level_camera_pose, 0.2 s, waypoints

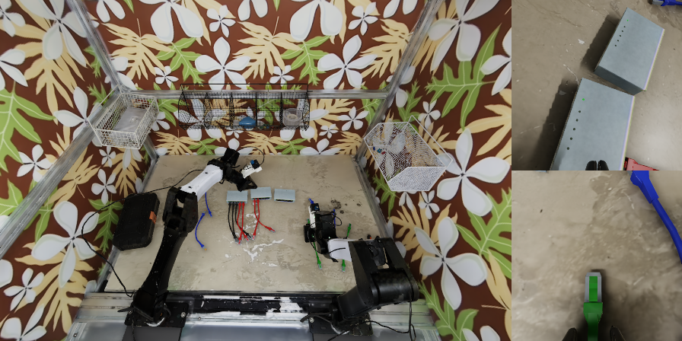R 222 871 421, -6 77 64, 100 0 9, 24. L -21 818 605, 73 68 4, 30 -26 -92, 0. Camera 886, -1 76 65, 100 2 0
R555718355494577564600500509024 L495705401573568504530474408000

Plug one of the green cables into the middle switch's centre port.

R556718355495576564600500508021 L495705401573569504530474408000
